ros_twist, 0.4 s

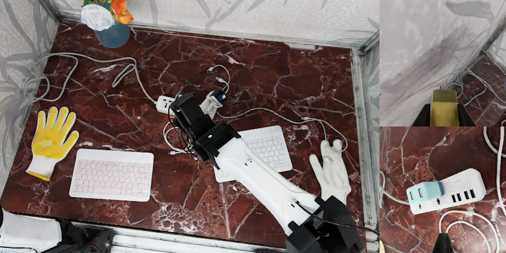R 378 32 97, 51 26 -82, -40 -77 -50, 0. L 359 552 401, 52 56 -65, 72 -69 -1, 27. Camera 141 2 777, 29 3 -96, 12 -99 0

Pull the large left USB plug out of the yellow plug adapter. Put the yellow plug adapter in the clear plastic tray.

right_twist: {linear: {x: 0.000, y: 0.000, z: 0.000}, angular: {x: 0.00, y: 0.00, z: 0.00}}
right_gripper: {position: 0.000}
left_twist: {linear: {x: 0.014, y: 0.028, z: -0.064}, angular: {x: -0.07, y: 0.06, z: -0.01}}
left_gripper: {position: 0.000}
